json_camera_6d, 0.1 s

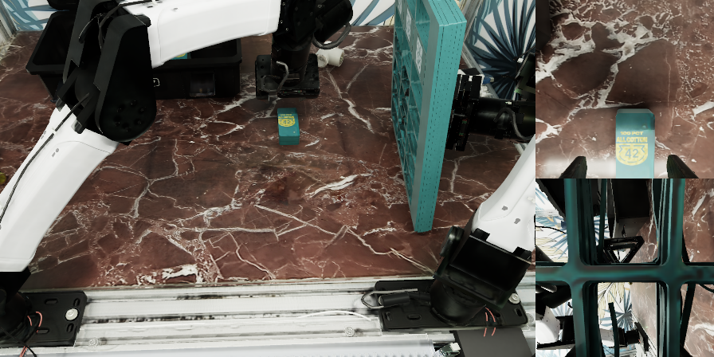R 233 -114 638, -91 -20 37, 14 69 71, 50. L 31 -153 738, -2 26 97, 100 -3 3, 59. Camera 563, 1 -62 -78
{"right": {"position": [0.233, -0.114, 0.638], "rotation": [0.397, -0.699, 0.595, 0.140, 0.687, 0.713], "gripper": 0.050}, "left": {"position": [0.031, -0.153, 0.738], "rotation": [-0.040, -0.965, 0.260, 0.999, -0.034, 0.029], "gripper": 0.059}}

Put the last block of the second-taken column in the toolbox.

{"right": {"position": [0.235, -0.099, 0.644], "rotation": [0.312, -0.793, 0.523, 0.269, 0.601, 0.753], "gripper": 0.007}, "left": {"position": [0.036, -0.148, 0.738], "rotation": [-0.048, -0.969, 0.243, 0.998, -0.035, 0.054], "gripper": 0.060}}
